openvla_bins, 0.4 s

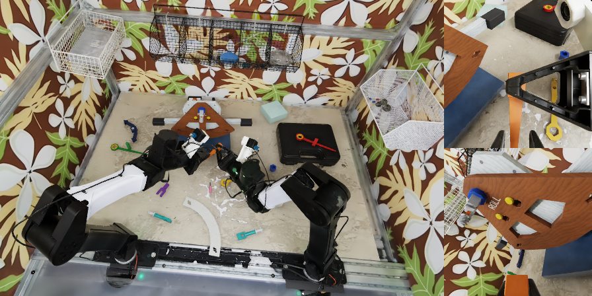R -10 0 884, -55 -70 46, 41 26 87, 15. L -59 20 857, 70 -14 70, 58 69 -44, 23. Camera 876, 3 -57 -82

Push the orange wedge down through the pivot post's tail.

128 128 128 128 128 128 0 122 129 122 127 129 128 61
